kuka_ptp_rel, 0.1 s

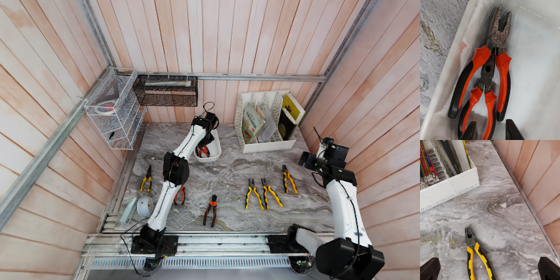R joints -19 62 58 -39 2 2, 303 -417 225, 68 -27 -68, -37 -93 0, 89. L joints -26 146 148 -78 -11 -57, 502 100 91, 29 8 -95, 53 -85 9, 24. Camera -121 73 892, 63 -1 -78, -1 -100 1

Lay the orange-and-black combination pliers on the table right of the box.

R: GRIP(89.6)
L: PTP_REL {A1 0.00, A2 -0.35, A3 -0.63, A4 0.34, A5 0.07, A6 0.02}
L: GRIP(25.2)
